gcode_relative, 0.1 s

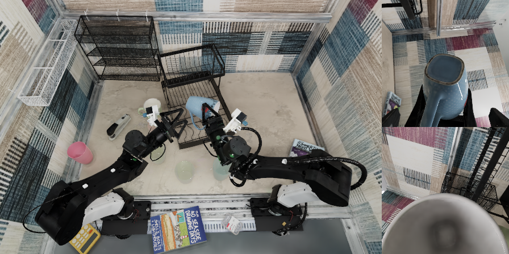R 279 -29 301, 93 32 20, 27 -19 -94, 80. L 262 62 287, 60 -78 18, -15 11 98, 93. Camera -156 28 920, 51 0 -86, -2 -100 -2

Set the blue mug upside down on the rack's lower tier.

T1 G91 G1 X-0.1 Y0.4 Z-0.1 A0.0 B0.0 C0.0 S39.0
